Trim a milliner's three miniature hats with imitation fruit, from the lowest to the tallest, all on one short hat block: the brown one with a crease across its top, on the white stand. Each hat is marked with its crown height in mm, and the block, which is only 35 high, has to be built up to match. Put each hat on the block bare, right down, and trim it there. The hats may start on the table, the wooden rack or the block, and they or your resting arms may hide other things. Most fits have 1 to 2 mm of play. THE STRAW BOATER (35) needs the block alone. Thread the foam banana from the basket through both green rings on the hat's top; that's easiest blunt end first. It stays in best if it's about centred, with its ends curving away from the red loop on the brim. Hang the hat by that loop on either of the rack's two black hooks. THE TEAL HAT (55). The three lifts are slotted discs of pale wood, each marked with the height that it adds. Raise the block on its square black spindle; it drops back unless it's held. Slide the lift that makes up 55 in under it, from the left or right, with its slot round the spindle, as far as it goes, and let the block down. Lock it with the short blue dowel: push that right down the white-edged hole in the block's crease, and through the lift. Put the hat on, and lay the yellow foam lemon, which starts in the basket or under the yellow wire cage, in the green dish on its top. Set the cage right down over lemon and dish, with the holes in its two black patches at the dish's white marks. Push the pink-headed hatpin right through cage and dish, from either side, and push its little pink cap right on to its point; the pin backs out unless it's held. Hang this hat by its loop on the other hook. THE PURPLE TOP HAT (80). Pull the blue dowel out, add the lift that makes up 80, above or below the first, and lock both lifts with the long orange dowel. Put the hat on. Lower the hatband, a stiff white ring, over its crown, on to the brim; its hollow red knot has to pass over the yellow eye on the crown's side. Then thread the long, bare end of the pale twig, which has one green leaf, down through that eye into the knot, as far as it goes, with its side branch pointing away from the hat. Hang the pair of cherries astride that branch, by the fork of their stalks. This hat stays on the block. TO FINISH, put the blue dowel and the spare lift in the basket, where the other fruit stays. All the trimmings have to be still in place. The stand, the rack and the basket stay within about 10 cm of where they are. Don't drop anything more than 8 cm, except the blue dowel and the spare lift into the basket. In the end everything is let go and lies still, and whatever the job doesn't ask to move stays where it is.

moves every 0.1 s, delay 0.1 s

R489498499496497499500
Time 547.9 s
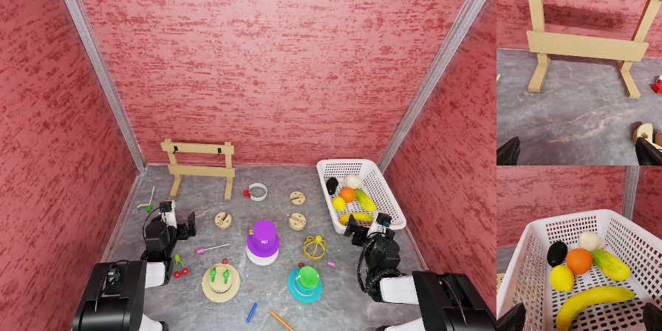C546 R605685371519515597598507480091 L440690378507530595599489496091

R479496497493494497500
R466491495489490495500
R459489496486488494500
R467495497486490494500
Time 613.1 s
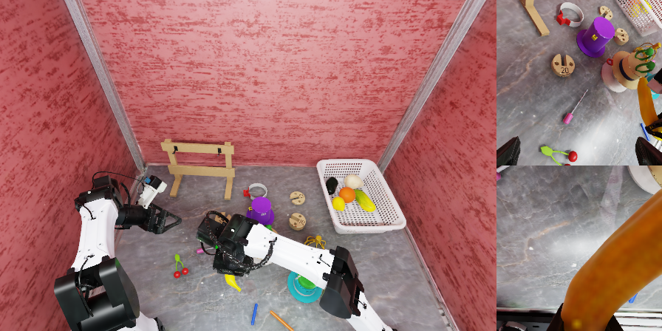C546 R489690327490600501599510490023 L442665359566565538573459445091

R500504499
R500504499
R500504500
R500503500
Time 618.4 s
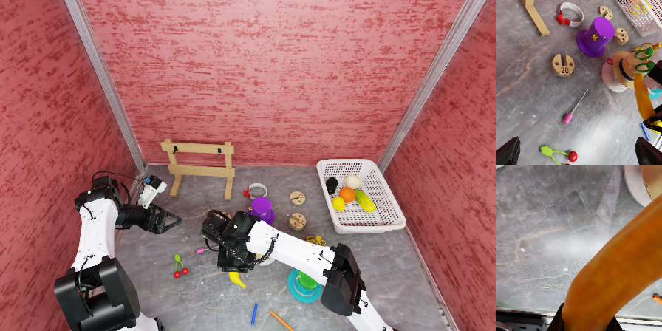C546 R492691329492600500600508498023 L442665359566565538573459445091

R501497496500502498490
R500498494
R498498493
R497498494
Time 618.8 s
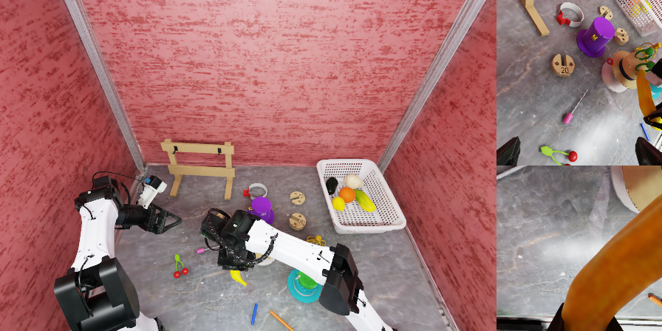C546 R493691330495600503600505495023 L442665359566565538573459445091

R497498494
R497498494
R497499495
R498499496
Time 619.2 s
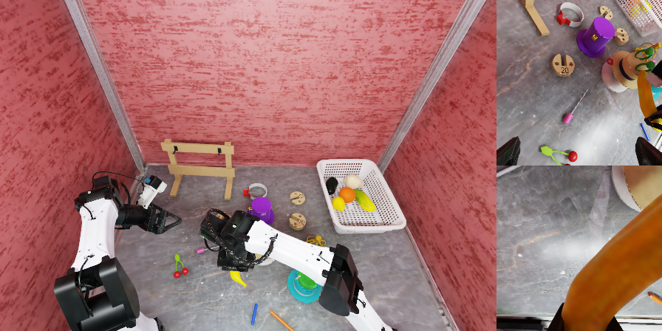C546 R492690330495600503600505496023 L442665359566565538573459445091

R498500498
hold
hold
hold
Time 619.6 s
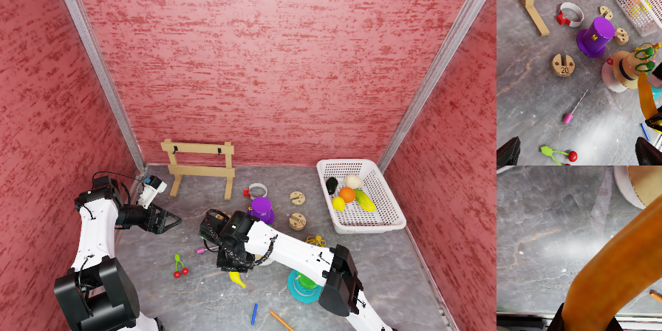C546 R492690329495600502600505496023 L442665359566565538573459445091

hold
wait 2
R503500502501500500490
R505501504502500501490
R506501505502499502490
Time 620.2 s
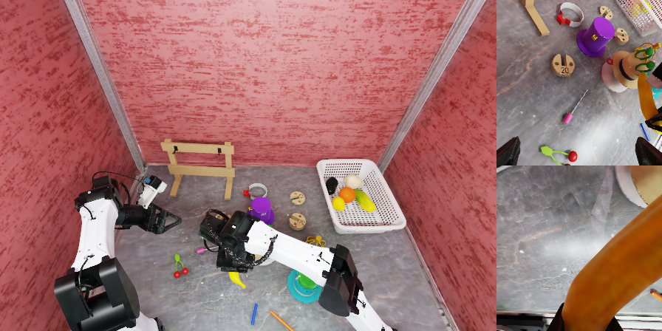C546 R492691329495600501600505496023 L442665359566565538573459445091

R508497507503499503490
R509490508504499504490
R510490508504499504490
R511490510503499503490
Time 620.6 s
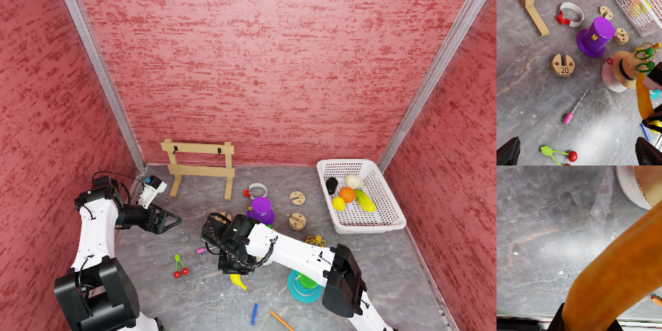C546 R493693328494600502600506497023 L442665359566565538573459445091

R512490512503499503490
R512490513503499502490
R513490512503499502490
R513491512502499502490
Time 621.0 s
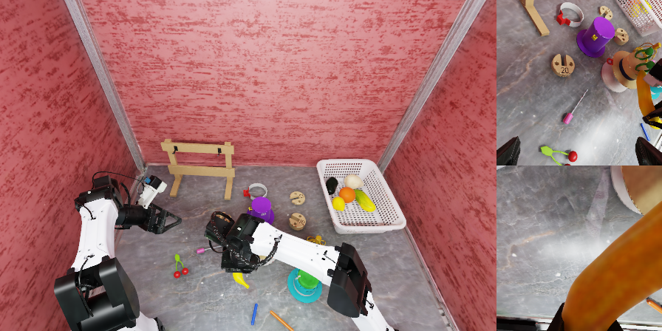C546 R495693330493600503600507498023 L442665359566565538573459445091

R514491512
R513491512
R514491511
R514492510502499501490
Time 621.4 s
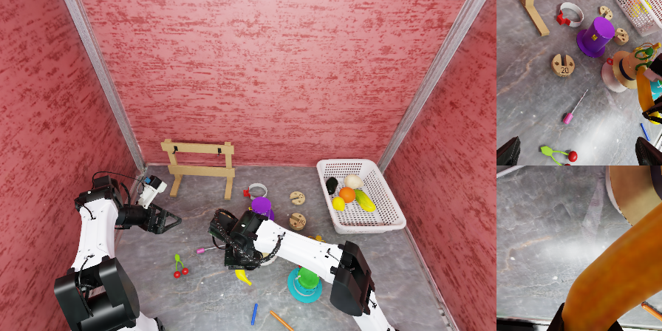C546 R496693332492600503600508499023 L442665359566565538573459445091

R515492509
R516492510501498501490
R516492511
R517493512
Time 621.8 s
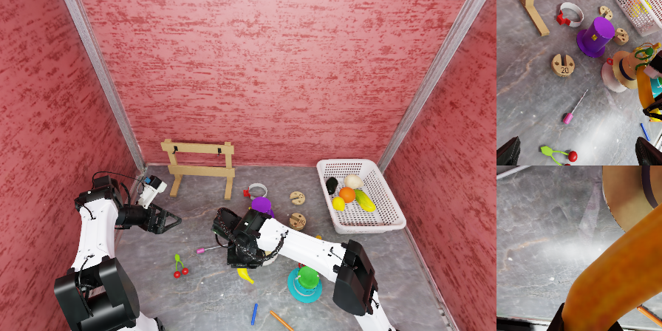C546 R498692333491600502600509501023 L442665359566565538573459445091

R518493513
R520494515503500499490
R521495518504501498490
R522495520504502498490
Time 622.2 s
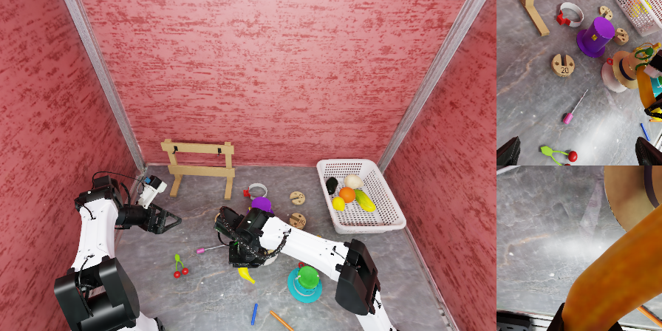C546 R498692332489599500599511504023 L442665359566565538573459445091

R524495522504503498490
R525496524505504497490
R526496527506505496490
R500500500500500500490
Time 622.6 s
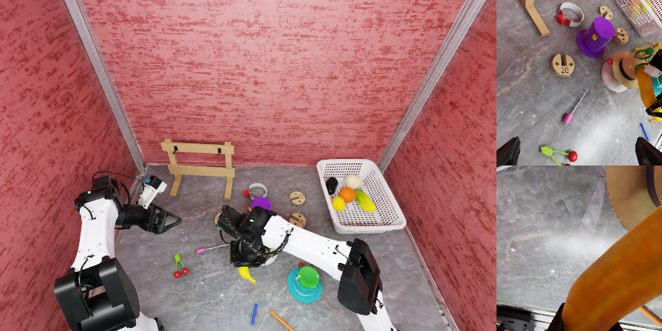C546 R499691332487599498599513505023 L442665359566565538573459445091

hold
R501500502
R502500504
R503500504
R502500504
R502500504
R502500503
R502500502
R501499502
R500499503501502499490
R500499503
R499499503502503499490
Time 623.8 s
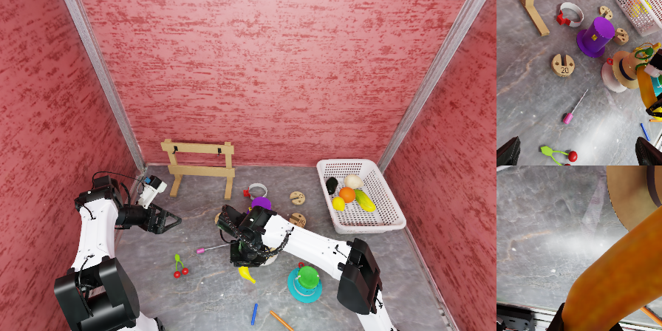C546 R498691333487599498599513504023 L442665359566565538573459445091

R499499501501503500490
R498498501501503500490
R498498501501504500490
R497498501501504500490
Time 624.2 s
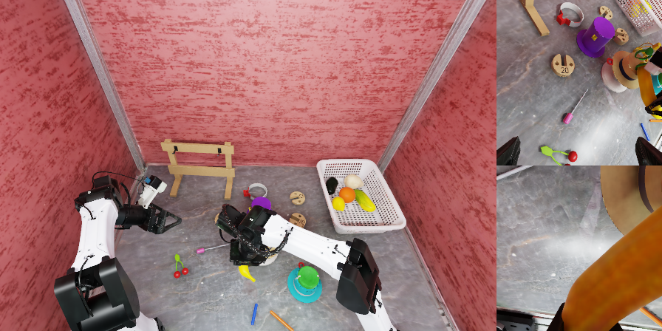C546 R499691334488599500599512501023 L442665359566565538573459445091

R498498501500504500490
R497498500500503500490
R499498501
R502498502
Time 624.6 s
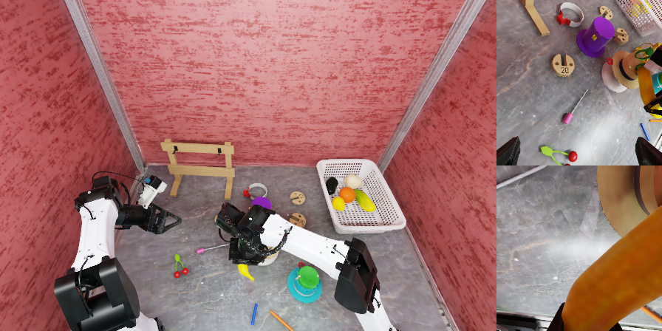C546 R498691334488599501599512498023 L442665359566565538573459445091

R504498503
R506498503
R507498503501499500490
R509498505
R508498504
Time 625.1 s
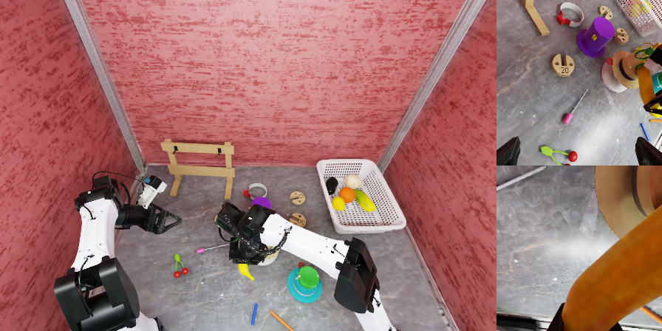C546 R499691335489599501599511498023 L442665359566565538573459445091

R509496505500498501490
R511496505
R510496505
R511495504500498501490
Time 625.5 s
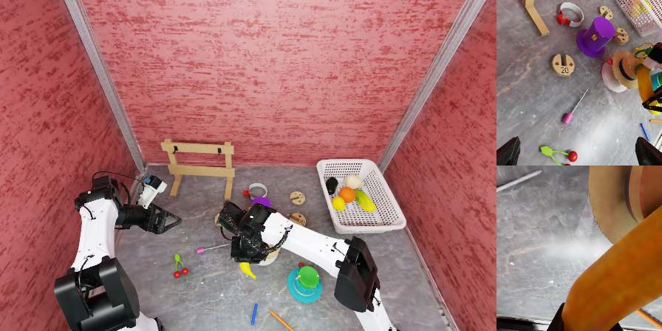C546 R500692336489599501599511499023 L442665359566565538573459445091

R512494505
R511494504
R512494505
R511494504
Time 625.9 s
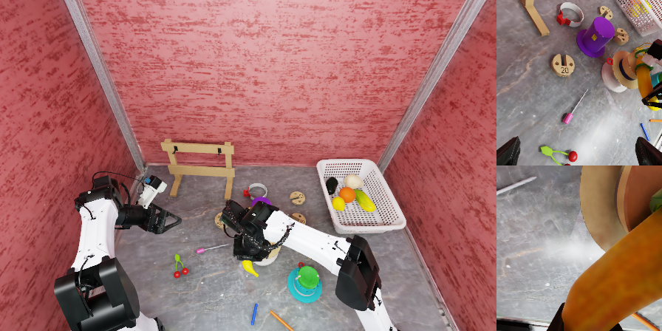C546 R502692338490599501599510499023 L442665359566565538573459445091

R510494503
R509493503
R509493504
R509493503
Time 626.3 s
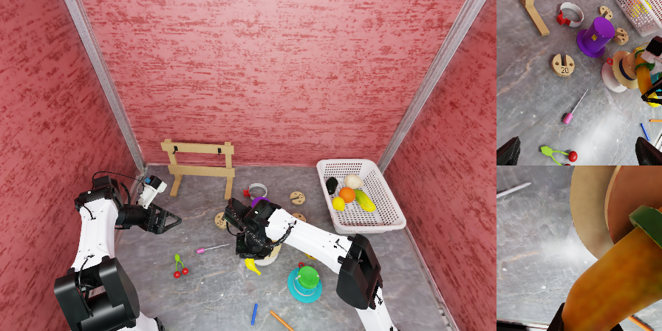C546 R504692339490600501600510500023 L442665359566565538573459445091

R509493504
R510493504
R508492503
R507493501
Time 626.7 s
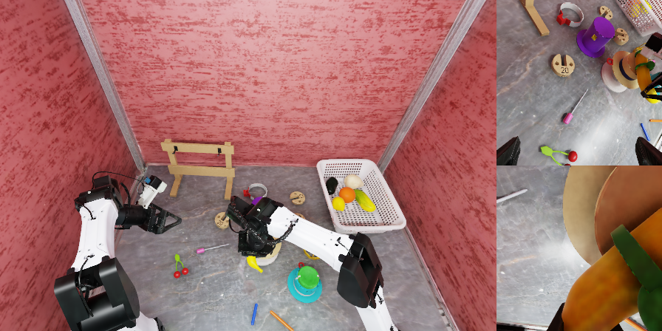C546 R505692341490600501600510499023 L442665359566565538573459445091

R505493499
R504492498
R504492498
R504492498
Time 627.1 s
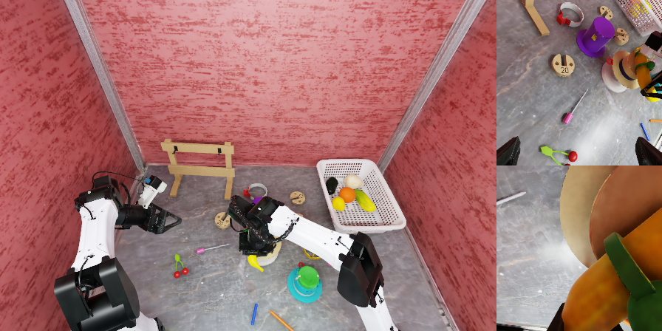C546 R506692342490600501600510500023 L442665359566565538573459445091

R503493498
R502494498
R500495499
R499496499
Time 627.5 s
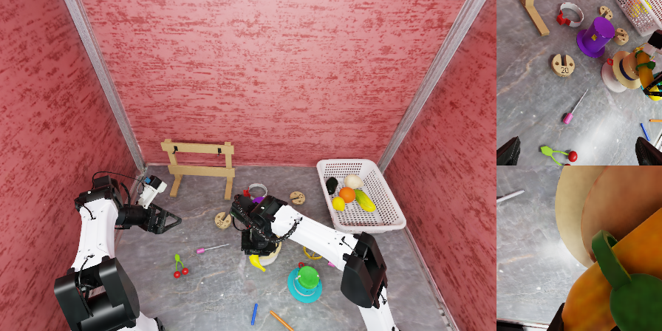C546 R507691342489599500599511500023 L442665359566565538573459445091

R498497500
R498498500
R498498500
R498498500
R499498500
R499498500
R499498500
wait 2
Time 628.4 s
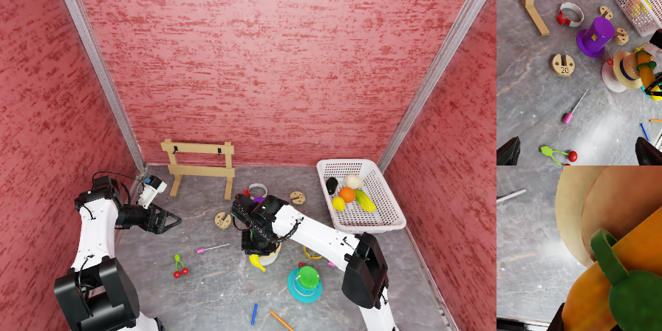C546 R507691341488599500599512500023 L442665359566565538573459445091

hold
R500500503501502500490
R500500505501504501490
R501500506501506501490
R501500508501507501490
R502501510500508500490
R503502511500509500490
R503502512500509500490
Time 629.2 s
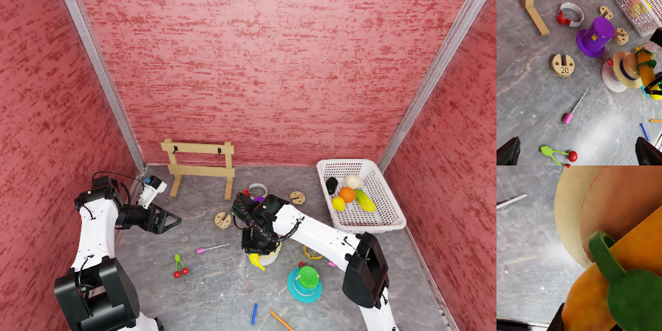C546 R507690342487599501599513496023 L442665359566565538573459445091

R504503512500509499490
R504504513501509499490
R505505513501510499490
R506506513500510498490
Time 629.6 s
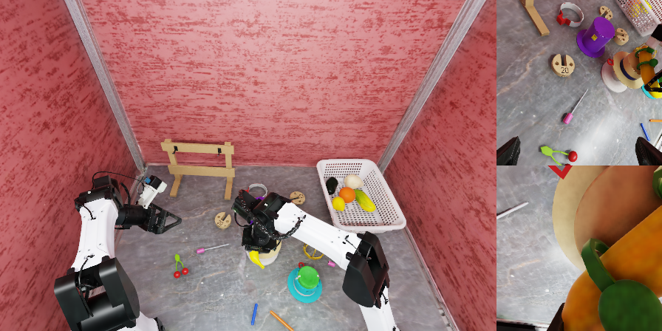C546 R507689344486599502599514491023 L442665359566565538573459445091

R506506513500510498490
R506506513500510498490
R506507513500510498490
R505508510500508497490
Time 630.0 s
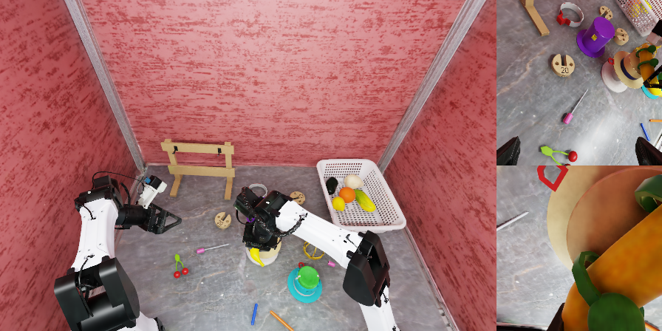C546 R508689346486599502598515485023 L442665359566565538573459445091

R504508509500506497490
R503508508501505497490
R503509507500504497490
R504510507500504497490
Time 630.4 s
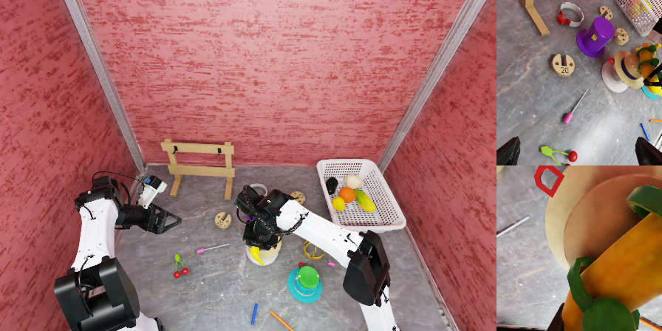C546 R508689346485599503597515482023 L442665359566565538573459445091

R503510507500504497490
R503509506500503497490
R503509505500502497490
R503508503500501497490
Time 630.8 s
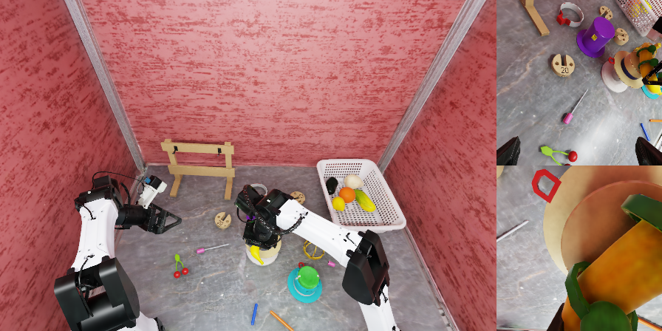C546 R509689347486599503597514479023 L442665359566565538573459445091

R502505502
R501503501
R501502500
R501502500
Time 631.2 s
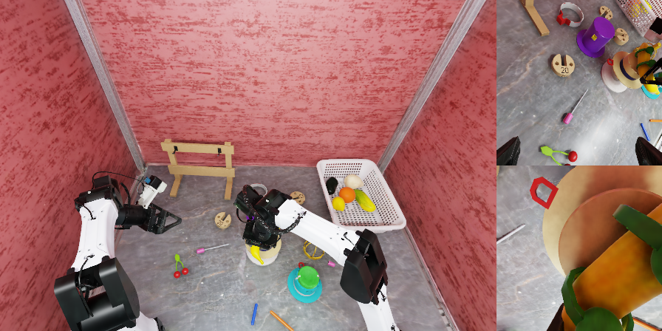C546 R509690348487599504597513479023 L442665359566565538573459445091

R501502500
R501502500
R501502500
R501502500
R501502500
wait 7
R499501500500500500514
R498501499500500500514
R498501499500500500510
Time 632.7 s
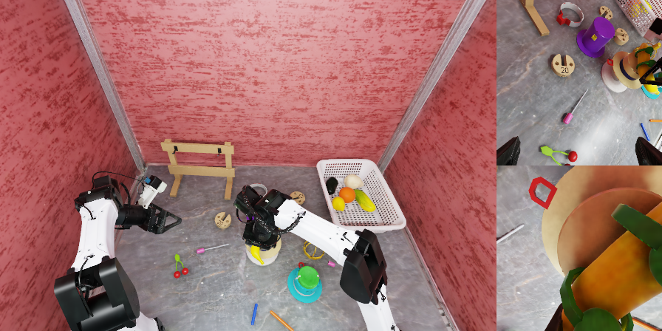C546 R509691348488599503597512479030 L442665359566565538573459445091

R497499500
R496497500
R496497500
R496497500
R496497500
R497497500
R497497500
R497497500
R497497500
R497497500
R497497500
R498498500
